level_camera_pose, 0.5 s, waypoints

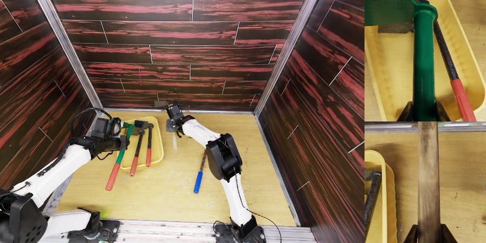R -50 698 615, -22 75 62, 98 18 12, 23. L -277 645 461, 19 77 61, 98 -18 -7, 22. Camera 826, 0 73 68, 100 0 0
R487675404478575562598518512023 L431661365519577561598482493022

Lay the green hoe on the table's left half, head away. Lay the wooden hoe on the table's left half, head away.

R478701409480578559598515513000 L397660364523574564597479489000
